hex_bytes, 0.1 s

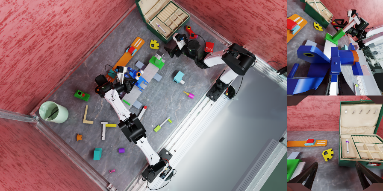R 167 1228 580, -73 32 61, 63 -2 77, 90. L -47 1200 339, 77 37 52, 61 -66 -44, 12. Camera 1323, 0 98 20, 100 0 0

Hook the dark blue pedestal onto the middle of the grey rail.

80080080080080080000080281B802800800800FFF
